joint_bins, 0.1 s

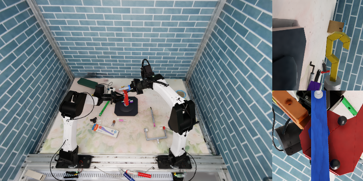R joints 23 107 99 -45 -42 97, 386 -17 242, 15 79 -60, -81 -24 -53, 13. L joints -13 129 71 28 61 -70, 455 48 70, 22 -94 -25, 18 -21 96, 36. Camera -151 -63 861, 65 -1 -76, 0 -100 1

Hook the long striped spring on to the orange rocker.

128 128 128 128 128 128 0 127 129 129 127 127 128 101
